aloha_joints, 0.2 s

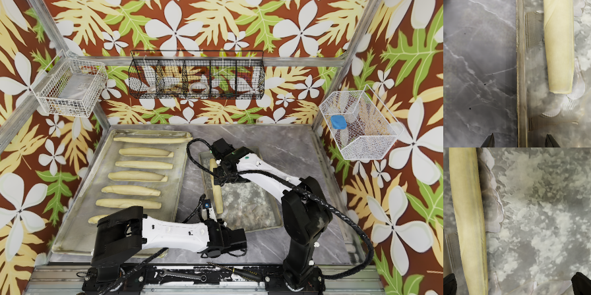R joints 36 103 81 -52 12 29, 337 -96 118, 33 -2 -94, 8 -100 5, 89. L joints -79 112 71 -47 -42 -91, 178 -14 57, 66 11 -74, 19 -98 2, 41. Camera -118 -57 881, 63 0 -78, 0 -100 0
[-1.382, 1.953, 1.233, -0.827, -0.736, -1.580, 0.44, 0.626, 1.799, 1.413, -0.899, 0.207, 0.501, 0.95]

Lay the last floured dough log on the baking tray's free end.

[-1.285, 1.871, 1.372, -0.930, -0.685, -1.429, 0.56, 0.450, 1.472, 1.023, -0.753, 0.188, 0.403, 0.95]
